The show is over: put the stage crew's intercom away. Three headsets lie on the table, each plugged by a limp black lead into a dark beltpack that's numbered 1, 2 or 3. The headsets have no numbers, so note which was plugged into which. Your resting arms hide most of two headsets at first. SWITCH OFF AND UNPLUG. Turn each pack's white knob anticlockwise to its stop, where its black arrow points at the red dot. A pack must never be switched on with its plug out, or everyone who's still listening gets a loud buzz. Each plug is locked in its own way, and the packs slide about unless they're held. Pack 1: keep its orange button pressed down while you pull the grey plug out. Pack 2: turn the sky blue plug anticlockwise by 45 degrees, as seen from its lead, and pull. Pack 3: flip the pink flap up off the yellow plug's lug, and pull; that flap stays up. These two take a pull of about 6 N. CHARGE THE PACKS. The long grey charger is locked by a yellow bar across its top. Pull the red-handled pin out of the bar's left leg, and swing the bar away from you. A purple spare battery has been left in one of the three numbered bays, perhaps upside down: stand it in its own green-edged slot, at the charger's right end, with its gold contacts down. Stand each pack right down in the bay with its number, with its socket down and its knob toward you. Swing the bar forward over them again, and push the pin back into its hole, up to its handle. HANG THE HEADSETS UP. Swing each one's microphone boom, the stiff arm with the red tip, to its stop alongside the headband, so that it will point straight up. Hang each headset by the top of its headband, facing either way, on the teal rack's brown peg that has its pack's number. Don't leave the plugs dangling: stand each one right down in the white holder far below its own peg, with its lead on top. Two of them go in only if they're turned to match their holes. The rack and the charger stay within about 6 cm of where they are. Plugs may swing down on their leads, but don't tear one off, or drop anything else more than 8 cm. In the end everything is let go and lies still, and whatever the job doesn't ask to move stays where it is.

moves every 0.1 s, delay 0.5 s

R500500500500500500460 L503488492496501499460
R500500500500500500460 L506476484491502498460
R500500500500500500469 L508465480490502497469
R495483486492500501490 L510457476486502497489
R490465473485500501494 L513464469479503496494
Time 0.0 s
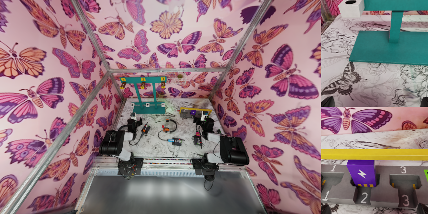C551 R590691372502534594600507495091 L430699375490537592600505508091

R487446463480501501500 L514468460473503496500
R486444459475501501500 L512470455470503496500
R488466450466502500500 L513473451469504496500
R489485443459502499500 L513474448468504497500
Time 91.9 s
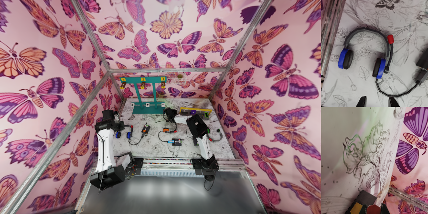C551 R534708397537549579501415552014 L414666333490591541597500523023

R532482476475496498490
R532491472472495498490
R531493472471495498490
R530495472472496500490
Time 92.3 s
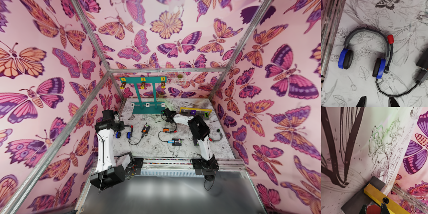C551 R538702390538560570499424565014 L414666333490591541597500523023

R530498471472496502490
R529504469472497503490
R529507469472498505490
R527511470472499506490
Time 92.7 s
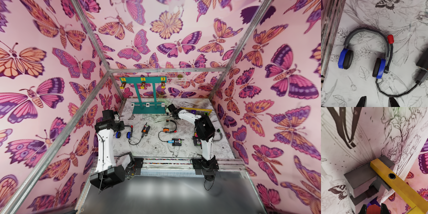C551 R548701385538575553498443582014 L414666333490591541597500523023

R526515471472499506490
R517514475478498504490
R512519476480498503490
R508519478483498502490
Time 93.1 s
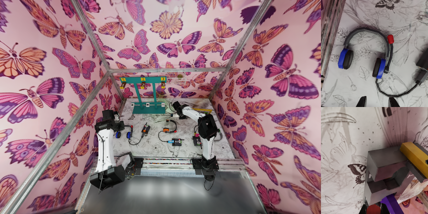C551 R559703379535589530500468595014 L414666333490591541597500523023

R507518481485498502490
R507516483487499502490
R507513486490499501490
R504511487492499500490
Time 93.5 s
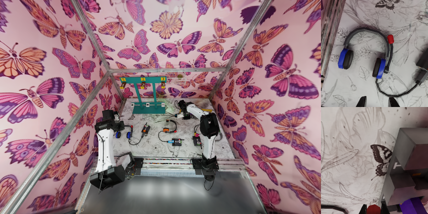C551 R566707374530594513503485599014 L414666333490591541597500523023

R501512488493498500490
R501513488494499500490
R501514488494499500490
R501514489494499500490
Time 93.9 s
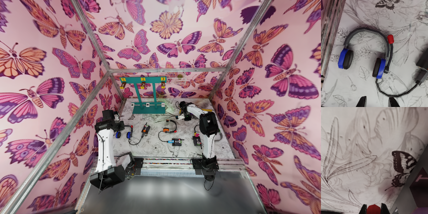C551 R568712373528596506503492600014 L414666333490591541597500523023

R501512490495499500490
R502509490495499499490
R502507489495499499490
R502505489495499499490
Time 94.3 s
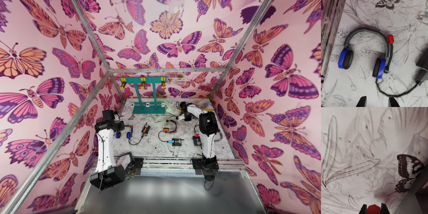C551 R568714372528596505503494600014 L414666333490591541597500523023

R502505489495499499490
R502505489495499499490
R502505489495499499490
R502504490495499499490
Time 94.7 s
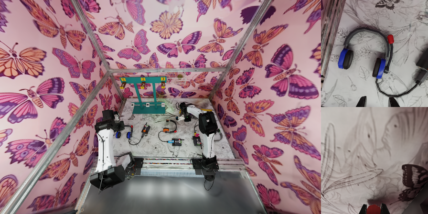C551 R567716372528596505503494600014 L414666333490591541597500523023

R502502492496499500490
R501501493497500500490
R501501493
R501501494
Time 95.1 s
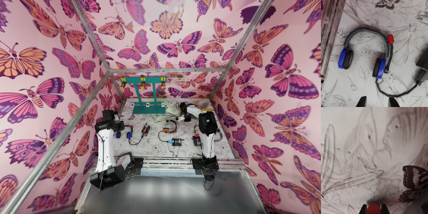C551 R568717372528596504502495600014 L414666333490591541597500523023

R501501494
R501501495
R500501497
R500501498
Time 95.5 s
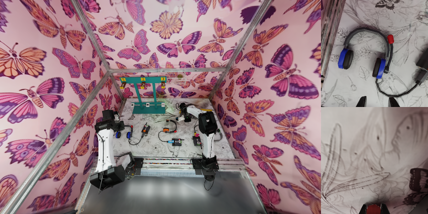C551 R568717371528596503502496600014 L414666333490591541597500523023

R500501498
R500501498
R500501498
R500501498
